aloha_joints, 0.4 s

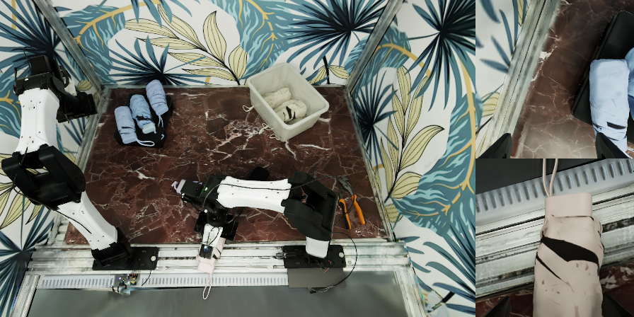R joints 69 106 73 -61 -23 -97, 51 13 65, -40 8 -91, 25 97 -3, 76. L joints 20 111 110 -64 1 0, 440 462 201, 40 15 -91, 34 -94 0, 71. Camera -98 -43 881, 47 -2 -88, -1 -100 1
[0.346, 1.932, 1.924, -1.111, 0.011, -0.004, 0.75, 1.202, 1.853, 1.275, -1.069, -0.395, -1.692, 0.81]

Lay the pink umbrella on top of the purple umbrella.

[0.346, 1.932, 1.924, -1.111, 0.011, -0.004, 0.77, 1.247, 1.921, 1.171, -0.835, -0.398, -1.593, 0.81]
